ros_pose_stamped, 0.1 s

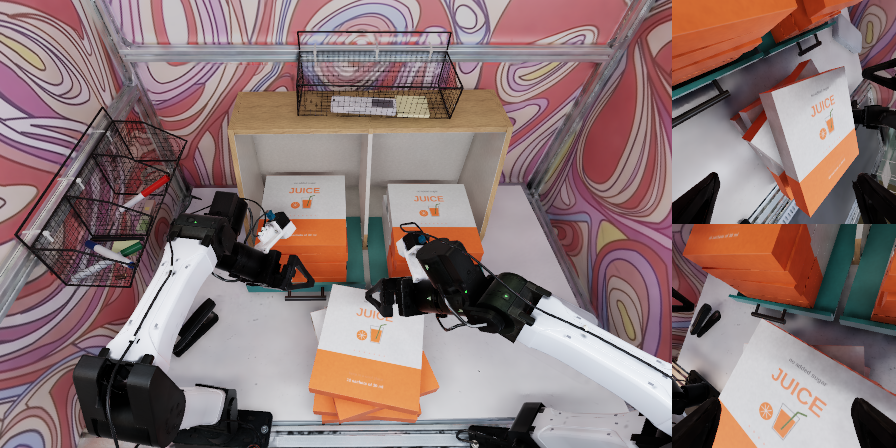R 215 -27 225, 40 57 -72, 38 -82 -43, 92. L 232 168 228, 11 -70 -71, -38 -69 62, 93. Camera -140 57 870, 63 4 -78, 6 -100 0
right_pose: {position: {x: 0.2154, y: -0.0275, z: 0.2250}, orientation: {x: -0.919, y: -0.129, z: -0.257, w: 0.272}}
right_gripper: {position: 0.0924}
left_pose: {position: {x: 0.2319, y: 0.1680, z: 0.2283}, orientation: {x: 0.911, y: -0.158, z: 0.124, w: 0.361}}
left_gripper: {position: 0.0928}

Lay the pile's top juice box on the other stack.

right_pose: {position: {x: 0.1858, y: -0.0520, z: 0.2150}, orientation: {x: -0.921, y: -0.106, z: -0.280, w: 0.251}}
right_gripper: {position: 0.0921}
left_pose: {position: {x: 0.2101, y: 0.1453, z: 0.2245}, orientation: {x: 0.897, y: -0.171, z: 0.125, w: 0.388}}
left_gripper: {position: 0.0920}
